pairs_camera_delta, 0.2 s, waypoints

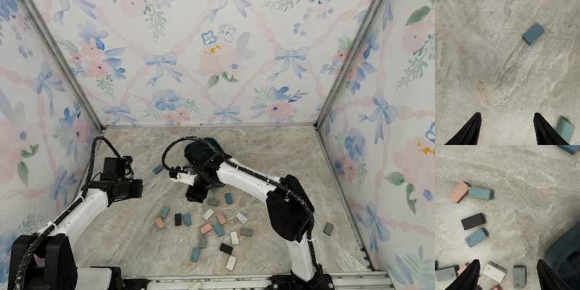R -94 177 882, -42 51 75, 21 -75 63, 65. L -328 167 899, -1 15 99, 100 -1 1, 56. Camera 907, 0 -63 -78

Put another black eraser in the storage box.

R: position x=-20 y=+30 z=-13 rotation rx=+1.4 ry=-8.6 rz=-5.8 | L: position x=+0 y=+0 z=+0 rotation rx=+0.0 ry=-0.1 rz=+0.0 grip=+1
